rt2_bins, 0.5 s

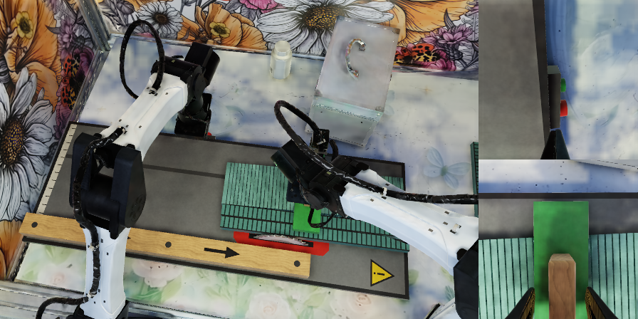R 300 -89 98, 42 -5 -91, -12 -99 0, 47. L 446 162 82, 15 -2 -99, 98 -12 15, 0. Camera -37 37 896, 45 3 -89, 3 -100 -2

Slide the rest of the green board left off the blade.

0 128 128 128 127 129 128 146 128 128 128 128 128 128 255
